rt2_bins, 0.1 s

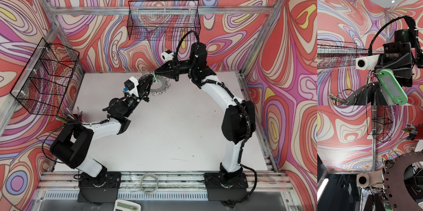R 363 19 389, -22 98 0, -2 -1 -100, 2. L 350 55 359, 65 -61 45, -68 -74 -3, 10. Camera -184 -1 937, 56 2 -83, 1 -100 -2

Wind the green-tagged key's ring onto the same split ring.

0 128 128 128 128 128 128 255 128 128 128 128 128 128 228
